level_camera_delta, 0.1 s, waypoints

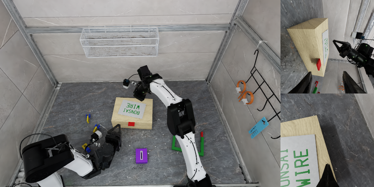R -37 765 640, -45 84 29, 33 -14 93, 0. L -121 768 406, 24 18 95, 5 -98 17, 58. Camera 885, -1 76 65, 100 1 0

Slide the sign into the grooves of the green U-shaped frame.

R500520496501500500500 L500500500499501501499
